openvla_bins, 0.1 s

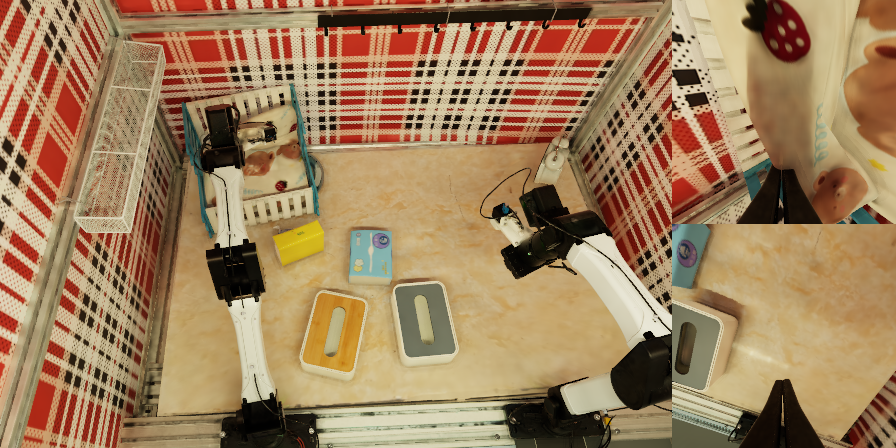R 381 86 1043, -11 32 94, 89 -40 24, 0. L -272 -229 1216, -18 -40 90, 11 90 42, 0. Camera 1107, 0 -51 -86

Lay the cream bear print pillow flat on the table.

128 128 128 128 128 128 0 128 128 128 128 128 128 0
